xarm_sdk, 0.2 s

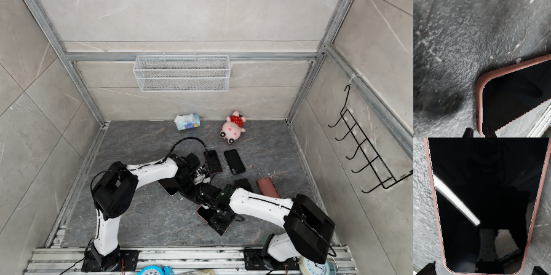R 130 -129 40, -1 0 -100, 76 -65 -1, 71. L 219 -21 36, -35 -41 -84, -54 -64 54, 12. Camera -117 -57 888, 64 -1 -77, -1 -100 0
right.set_servo_cartesian([129.6, -129.0, 40.2, -179.5, 0.6, 49.8])
right.set_gripper_position(664)
left.set_servo_cartesian([219.4, -21.0, 35.7, 147.5, 0.2, -40.3])
left.set_gripper_position(109)

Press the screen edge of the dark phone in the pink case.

right.set_servo_cartesian([128.3, -128.8, 35.9, -179.6, 1.3, 49.9])
right.set_gripper_position(663)
left.set_gripper_position(102)
